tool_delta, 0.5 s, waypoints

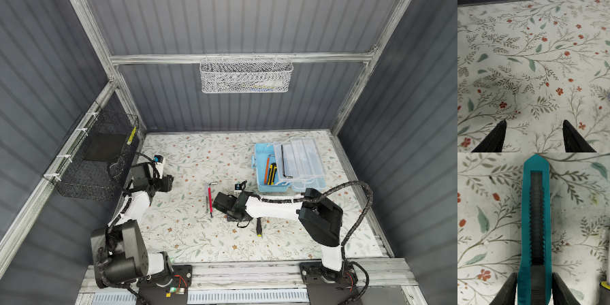R 31 853 353, 2 92 38, 100 -3 0, 33. L -300 774 484, 11 69 72, 99 -2 -13, 56. Camera 884, -1 77 63, 100 2 0

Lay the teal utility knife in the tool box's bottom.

R638551390506492506467 L500500500500500500501
